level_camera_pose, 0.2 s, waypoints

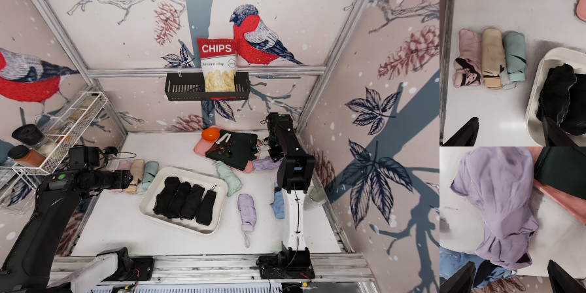R 278 706 537, 17 99 2, -14 0 99, 76. L -393 585 327, -1 85 52, 100 0 1, 67. Camera 797, 0 77 64, 100 1 0
R570676384517599502486500599076 L402646332499585552600500501067

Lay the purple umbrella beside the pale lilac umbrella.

R569677384516599502486501599078 L402646332499585552600500501068
